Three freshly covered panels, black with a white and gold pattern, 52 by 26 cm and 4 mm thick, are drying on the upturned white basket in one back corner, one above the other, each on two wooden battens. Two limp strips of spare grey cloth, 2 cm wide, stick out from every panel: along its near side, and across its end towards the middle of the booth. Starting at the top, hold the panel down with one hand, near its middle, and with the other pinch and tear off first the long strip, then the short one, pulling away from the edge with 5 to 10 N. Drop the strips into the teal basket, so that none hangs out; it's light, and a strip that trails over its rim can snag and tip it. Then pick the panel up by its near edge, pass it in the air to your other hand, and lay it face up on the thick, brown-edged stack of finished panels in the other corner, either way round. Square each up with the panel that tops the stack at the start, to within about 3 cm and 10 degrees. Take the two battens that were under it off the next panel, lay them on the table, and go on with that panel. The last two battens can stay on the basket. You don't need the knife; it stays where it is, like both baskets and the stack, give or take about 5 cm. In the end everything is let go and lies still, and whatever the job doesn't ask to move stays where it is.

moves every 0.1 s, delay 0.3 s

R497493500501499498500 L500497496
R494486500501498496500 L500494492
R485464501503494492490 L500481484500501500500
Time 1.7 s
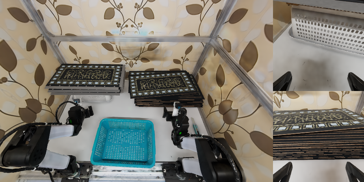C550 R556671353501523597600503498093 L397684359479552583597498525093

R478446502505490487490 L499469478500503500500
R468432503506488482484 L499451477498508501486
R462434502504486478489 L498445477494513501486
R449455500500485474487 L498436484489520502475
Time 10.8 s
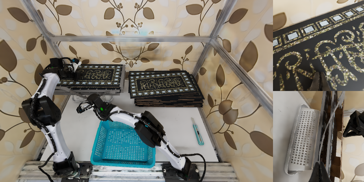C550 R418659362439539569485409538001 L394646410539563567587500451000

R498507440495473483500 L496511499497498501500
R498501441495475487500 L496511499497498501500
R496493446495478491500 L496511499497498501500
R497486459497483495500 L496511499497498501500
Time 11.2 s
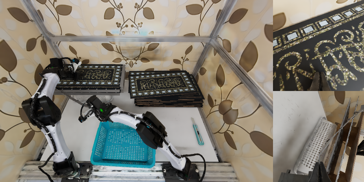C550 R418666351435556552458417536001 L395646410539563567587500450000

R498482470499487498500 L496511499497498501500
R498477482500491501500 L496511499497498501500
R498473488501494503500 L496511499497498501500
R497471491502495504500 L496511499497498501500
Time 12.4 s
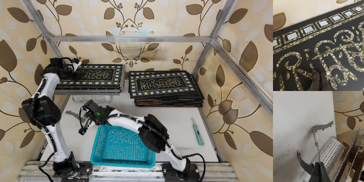C550 R417667333433567532439426529001 L395647410539563567587500450000

R499504501 L496511499497498501500
R499505501 L496511499497498501500
R499504501 L496511499497498501500
R499504501 L495511499497498501500
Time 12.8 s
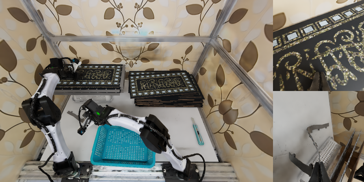C550 R417665333432566532440425528001 L395647410539563567587500450000

R499504501 L496511499497498501500
R499504501 L496511499497498501500
R499505501 L496511499497498501500
R500505501 L496511499497498501500
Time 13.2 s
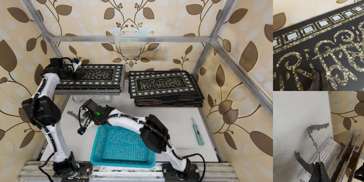C550 R417665333432566532440425528001 L395647410539563567587500450000

R500505501 L496511499497498501500
R500506501 L496511499497498501500
R500505501 L496511499497498501500
R500505501 L496511499497498501500
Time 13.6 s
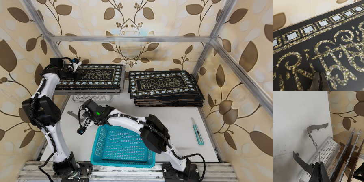C550 R417664333432566532440425527001 L395647410539563567587500450000

R500502501 L496511499497498501500
R500501501 L496511499497498501500
R500499501 L496511499497498501500
R500499500 L496511499497498501500
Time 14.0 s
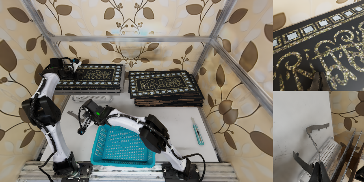C550 R416666333432566532440425528001 L395647410539563567587500450000

R500495503501500502500 L495512499497498501500
R500491505502501503500 L495512499497498501500
R499479511504501508500 L494513499497498501500
R499469516506502511500 L494513499497498501500
R499454523508503516500 L494513499497498501500
R500443527510503520500 L494513499497498501500
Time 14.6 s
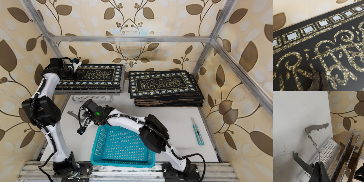C550 R416665333431565532441424527001 L395647410539563567587500450000

R502432532511504523500 L494513499497498501500
R502423533513503525500 L494513499497498501500
R500417530514503527500 L494513499497498501500
R500415528514502527500 L494513499497498501500
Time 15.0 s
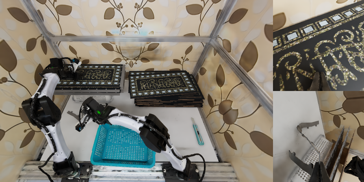C550 R413658339425554537451416523001 L395647410539563567587500450000

R502411524515502528500 L494513499497498501500
R505407522515502529500 L494513499497498501500
R511406516516502529500 L494513499497498501500
R517405510516503529500 L494513499497498501500
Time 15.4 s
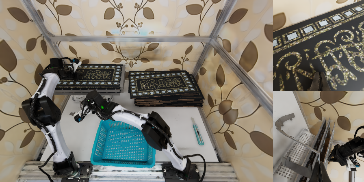C550 R412644348417534545470406515001 L395647410539563567587500450000

R523403504517503530500 L493513499497498501500
R529400500518503530500 L493513499497498501500
R533403498518504530500 L494513499497498501500
R535406499518505530500 L494513499497498501500
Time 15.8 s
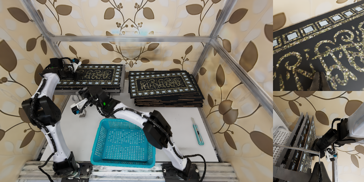C550 R412626354414509550492400503001 L395647410539563567587500450000

R536410499518505529500 L494513499497498501500
R538413499517505529500 L494513499497498501500
R538417499516505527500 L494513499497498501500
R537419498515505526500 L494513499497498501500
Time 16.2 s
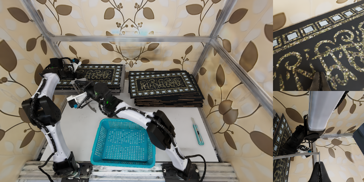C550 R416605353416479550517402488001 L395647410539563567587500450000

R532432498512505522500 L494513499497498501500
R526450499509504517500 L494513499497498501500
R518473503504504510500 L494513499497498501500
R512488506501503505500 L494513499497498501500
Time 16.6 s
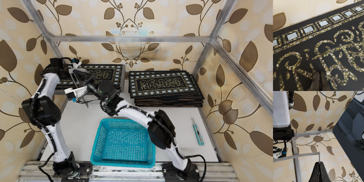C550 R422586353425454547538411474001 L395647410539563567587500450000

R509496508500503503500 L494514499497498501500
R508497508499503502500 L494513499497498501500
R508498508499503502500 L494513499497498501500
R507498508499503501500 L494513499497498501500
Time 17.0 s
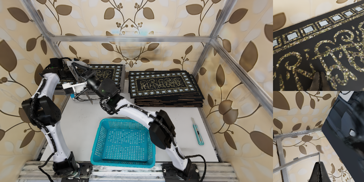C550 R426576351430444545546417468001 L395647410539563567587500450000

R506498507 L494513499497498501500
R505498504 L494513499497498501500
R502498501 L494513499497498501500
R501498499 L494513499497498501500
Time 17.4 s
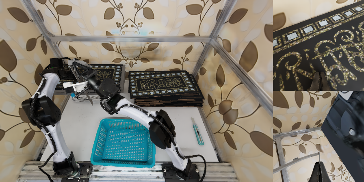C550 R427576352432444546546417468001 L395647410539563567587500450000

R500499498 L494513499497498501500
R500499498 L494513499497498501500
R500498498 L494513499497498501500
R500499498 L494513499497498501500
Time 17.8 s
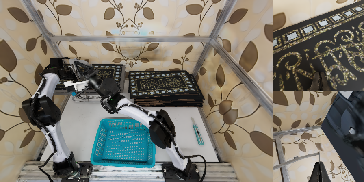C550 R427576353432444547546417467001 L395647410539563567587500450000

R500499498 L494513499497498501500
L494513499497498501500
L494513499497498501500
L494513499497498501500
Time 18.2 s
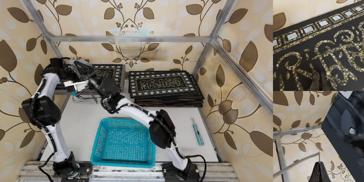C550 R427576353432444547546417467001 L395647410539563567587500450000

L494513499497498501500
L494513499497498501500
L494513499497498501500
L494513499497498501500
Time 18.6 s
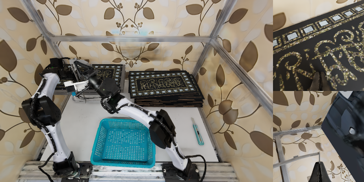C550 R427576353432444547546417467001 L395647410539563567587500450000

L493513499497498501500
L494513499497498501500
L494513499497498501500
L494513499497498501500
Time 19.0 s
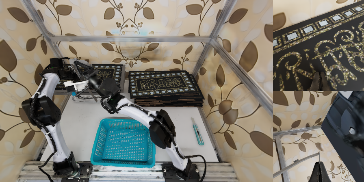C550 R427576353432444547546417467001 L395647410539563567587500450000

L494513499497498501500
L494513499497498501500
L494513499497498501500
R501498500 L494513499497498501500
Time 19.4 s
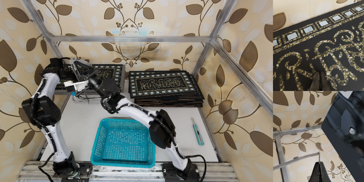C550 R427576353432444547546417467001 L395647410539563567587500450000

R501498500 L494513499497498501500
R501498499 L494513499497498501500
R501498499 L494513499497498501500
R501498499 L494513499497498501500
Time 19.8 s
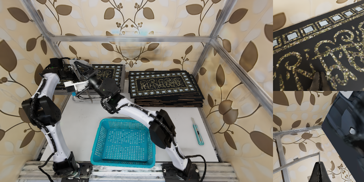C550 R427577353432444547546417467001 L395647410539563567587500450000

R501498499 L494513499497498501500
L494513499497498501500
L494513499497498501500
L494513499497498501500
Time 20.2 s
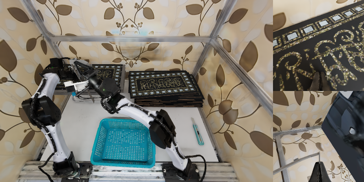C550 R428576353432444547546417467001 L395647410539563567587500450000

L494513499497498501500
L494513499497498501500
L494513499497498501500
L494513499497498501500
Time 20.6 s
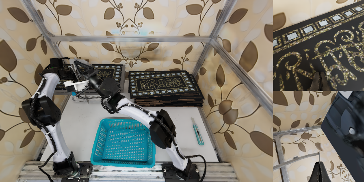C550 R428576353432443547546418467001 L395647410539563567587500450000

L494513499497498501500
L494513499497498501500
L494513499497498501500
L494513499497498501500
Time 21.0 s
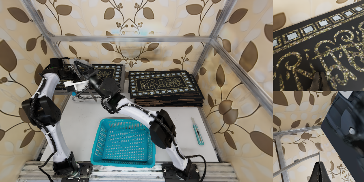C550 R428576353432444547546417467001 L395647410539563567587500450000

L494513499497498501500
L494513499497498501500
L494513499497498501500
L493513499497498501500
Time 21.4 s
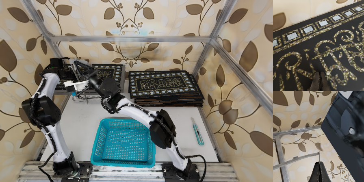C550 R428576353432444547546417467001 L395647410539563567587500450000

L493513499497498501500
L494513499497498501500
L494513499497498501500
L494513499497498501500
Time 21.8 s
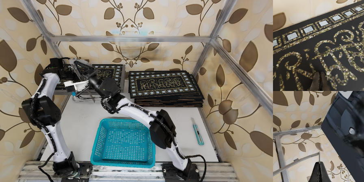C550 R428576353432444547546417467001 L395647410539563567587500450000

L494513499497498501500
L494513499497498501500
L494513499497498501500
L494513499497498501500
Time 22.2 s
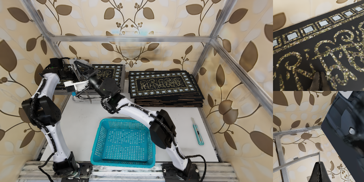C550 R428576353432444547546417467001 L395647410539563567587500450000

L494513499497498501500
L494513499497498501500
L494513499497498501500
L494513499497498501500
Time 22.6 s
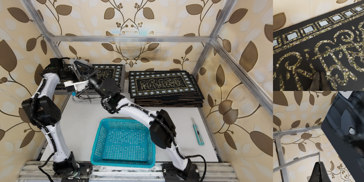C550 R428576353432444547546417467001 L395647410539563567587500450000

L494513499497498501500
R505501496499499498500 L494513499497498501500
R510501491498499496500 L494513499497498501500
R525499476494498490500 L494513499497498501500
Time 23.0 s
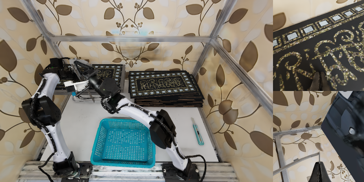C550 R428576353432444547546417467001 L395647410539563567587500450000

R539492463492497487500 L494513499497498501500
R555488449489496482500 L494513499497498501500
R563486441488496479500 L494513499497498501500
R562497438485495475500 L494513499497498501500
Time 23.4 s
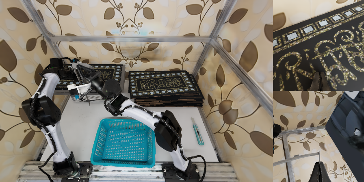C550 R432580350427453550538412473001 L395647410539563567587500450000

R556512438482494470500 L494513499497498501500
R549529442479494465500 L494513499497498501500
R546542445476494460500 L494513499497498501500
R544548448476495459500 L494513499497498501500
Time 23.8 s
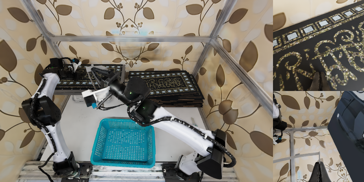C550 R457568330420469551526405482001 L395647410539563567587500450000

R546547448477495461500 L494513499497498501500
R539563458479496463500 L494513499497498501500
R531577470481498465500 L494513499497498501500
R516596485482500467500 L494513499497498501500
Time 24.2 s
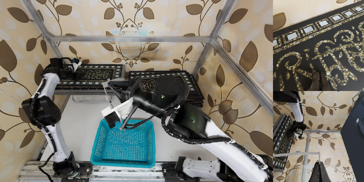C550 R475569310413501548498400500001 L395647410539563567587500450000

R505604494484501470500 L494513499497498501500
R499606499486501474500 L494513499497498501500
R497598501489501478500 L494513499497498501500
R497588500491500482500 L494513499497498501500
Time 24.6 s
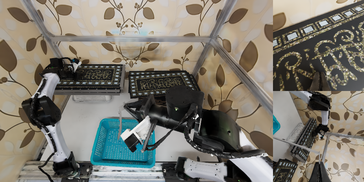C550 R486588300417535542469406516001 L395647410539563567587500450000

R496581501492500484500 L494513499497498501500
R494579501492500485500 L494513499497498501500
R493580502492500485500 L494513499497498501500
R492576503493500486514 L494513499497498501500
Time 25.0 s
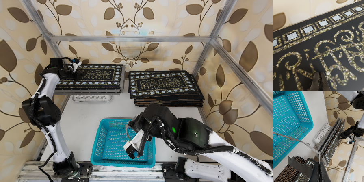C550 R488622299431562536445422529001 L395647410539563567587500450000

R491573503493500487506 L494513499497498501500
R491556503495500491509 L494513499497498501500
R491543503496500494500 L494513499497498501500
R491521507499501498519 L493513499497498501500
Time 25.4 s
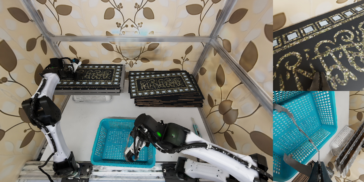C550 R489649299444578529431437536006 L395647410539563567587500450000

R491509510500502499514 L494513499497498501500
R488495523503505501514 L494513499497498501500
R485488536505509503507 L494513499497498501500
R479476556510515506500 L494513499497498501500
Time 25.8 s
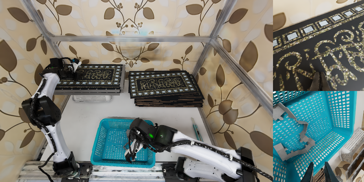C550 R487661299450582526427443538021 L395647410539563567587500450000

R474467569514519509500 L494513499497498501500
R471467576518525511500 L494513499497498501500
R471469579520529512500 L494513499497498501500
R472474578522534514500 L493513499497498501500
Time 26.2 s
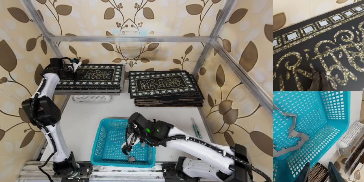C550 R484658310451579536432439542031 L395647410539563567587500450000

R473474580525538516500 L494513499497498501500
R474473582527541519500 L494513499497498501500
R474470582529542520500 L494513499497498501500
R477469579529540520500 L494513499497498501500
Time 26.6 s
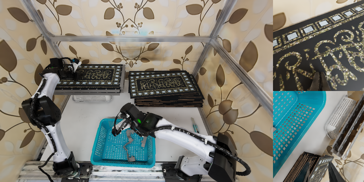C550 R476651331457566561450426545031 L395647410539563567587500450000

R480469574528538520500 L494513499497498501500
R488476563523531517500 L494513499497498501500
R493484553518525514500 L494513499497498501500
R500495541512517510500 L494513499497498501500
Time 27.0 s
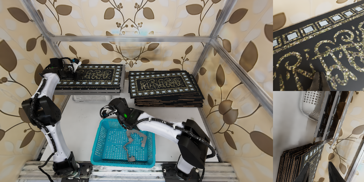C550 R468648354477543587477411538031 L395647410539563567587500450000

R501502533508511506500 L494513499497498501500
R500505523505506504500 L494513499497498501500
R497505517503503503500 L494513499497498501500
R496503512503502502500 L494513499497498501500
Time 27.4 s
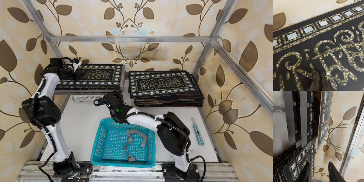C550 R465644368493527596494404527031 L395647410539563567587500450000

R495503509 L494513499497498501500
R495504508 L494514499497498501500
R495505508 L494513499497498501500
R495506507 L494513499497498501500
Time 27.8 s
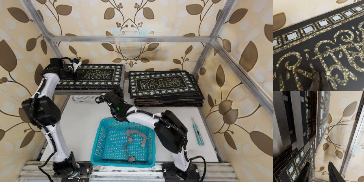C550 R466645372495525597497403525031 L395647410539563567587500450000

R495506507 L494513499497498501500
R497506506 L494513499497498501500
R499502504 L494513499497498501500
R501498502 L494513499497498501500
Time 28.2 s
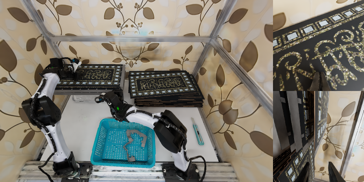C550 R465645372495524597498403524031 L395647410539563567587500450000

R501496501 L494513499497498501500
L494513499497498501500
L494513499497498501500
L494513499497498501500
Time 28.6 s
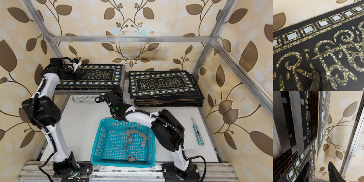C550 R465646374496523597497403523031 L395647410539563567587500450000

R501502506498497501500 L494513499497498501500
R502504512497495502500 L494513499497498501500
R503506519495491504500 L494513499497498501500
R502509523494487505500 L494513499497498501500
R500510522493484505500 L494513499497498501500
R498510520492482506500 L494513499497498501500
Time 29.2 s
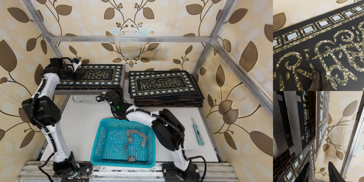C550 R466646376495524597499403524031 L395647410539563567587500450000

R495509515493483506500 L494513499497498501500
R493508510494484505500 L494513499497498501500
R490506503495487504500 L493513499497498501500
R489505498496490503500 L494513499497498501500
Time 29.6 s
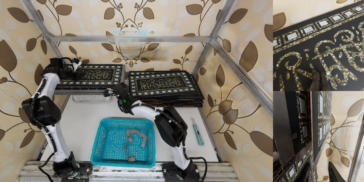C550 R471648385485528595501404529031 L395647410539563567587500450000

R489504495497493502500 L494513499497498501500
R491503495498495501500 L494513499497498501500
R493503496498496501500 L494513499497498501500
R494503496498497500500 L494513499497498501500
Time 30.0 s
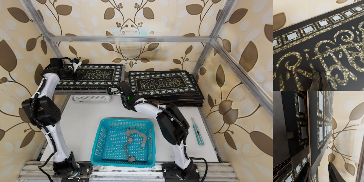C550 R471649388476531592502405532031 L395647410539563567587500450000

R496503497498497500500 L494513499497498501500
R497503498 L494513499497498501500
R499502499 L494513499497498501500
L494513499497498501500
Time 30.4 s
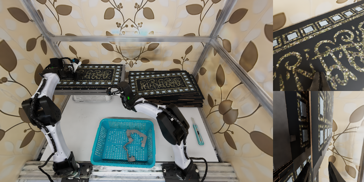C550 R470649388474531591502406533031 L395647410539563567587500450000

L494513499497498501500
L494513499497498501500
L494513499497498501500
L494513499497498501500
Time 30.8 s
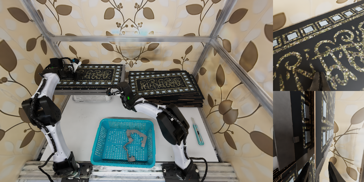C550 R469650387472533590501406534031 L395647410539563567587500450000

R501499500501501500469 L494513499497498501500
R501499501501501500469 L494513499497498501500
R500499501500501500487 L494513499497498501500
R500504499 L494513499497498501500
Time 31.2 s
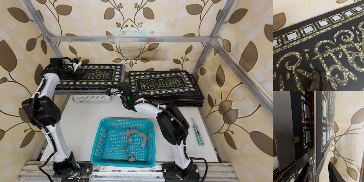C550 R469650387472533590501406534022 L395647410539563567587500450000

R500504499 L494513499497498501500
R500504499 L494513499497498501500
R503503500 L494513499497498501500
R505502501 L494513499497498501500
